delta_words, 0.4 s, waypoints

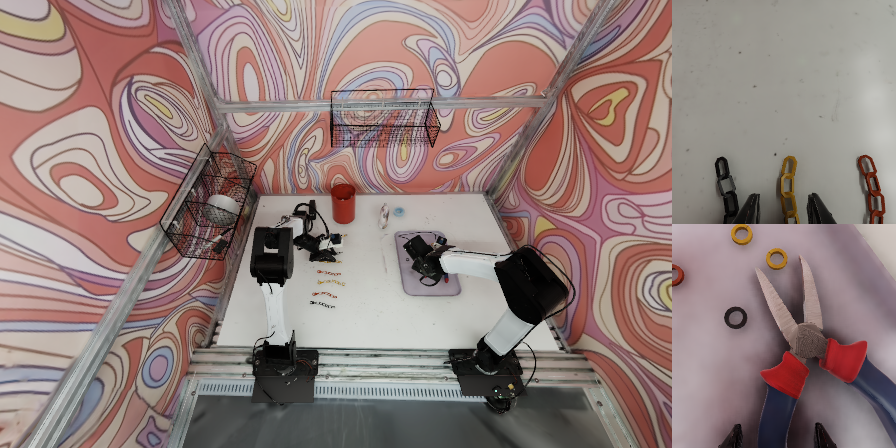R 319 857 470, 31 84 44, 84 -2 -55, 38. L -43 846 520, 70 71 -6, -10 0 -100, 27. Camera 880, -3 78 63, 100 4 0

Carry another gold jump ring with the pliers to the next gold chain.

R up 47 away 3 tipaway 2 ccw 2 tipleft 1 open 53 L tipaway 0 close 1
